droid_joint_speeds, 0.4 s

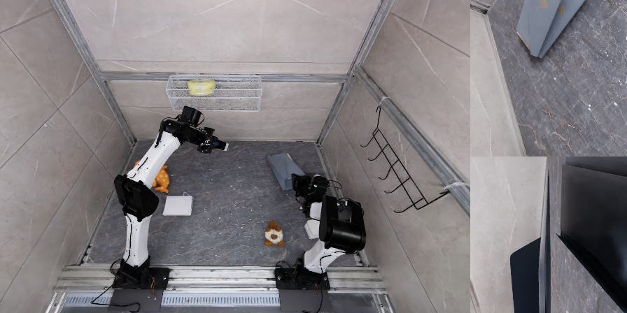R joints -14 95 28 46 -29 80, 412 -332 104, 92 25 -31, -30 -9 -95, 5. L joints -22 122 130 -60 35 91, 449 13 275, 24 -73 -64, -71 31 -63, 0. Camera -141 -40 894, 65 -1 -76, 0 -100 1

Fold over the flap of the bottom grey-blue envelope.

[0.00, 0.01, -0.01, 0.03, 0.00, 0.00, 0.40, 0.00, 0.00, 0.00, 0.00, 0.00, 0.00, 1.00]
